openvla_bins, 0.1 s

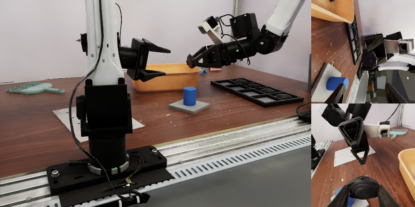R 111 -123 834, -94 28 -19, -24 -14 96, 41. L 19 -116 800, 91 4 42, 19 -92 -34, 59. Camera 266, 0 -95 -32

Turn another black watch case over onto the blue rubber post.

124 127 127 127 124 133 91 132 128 127 122 126 119 164
